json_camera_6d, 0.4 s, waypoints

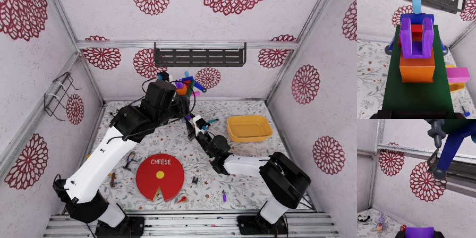R 44 -7 774, -55 -79 28, 84 -51 19, 24. L 4 -58 636, 41 -31 86, 89 -9 -45, 60. Camera 885, 0 -64 -77
{"right": {"position": [0.044, -0.007, 0.774], "rotation": [0.005, -0.340, -0.940, 0.836, -0.515, 0.190], "gripper": 0.024}, "left": {"position": [0.004, -0.058, 0.636], "rotation": [-0.213, -0.948, -0.237, 0.888, -0.087, -0.452], "gripper": 0.060}}

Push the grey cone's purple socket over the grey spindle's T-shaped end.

{"right": {"position": [0.045, -0.018, 0.746], "rotation": [0.060, -0.283, -0.957, 0.834, -0.513, 0.204], "gripper": 0.012}, "left": {"position": [0.006, -0.045, 0.649], "rotation": [-0.172, -0.967, -0.189, 0.901, -0.077, -0.427], "gripper": 0.048}}
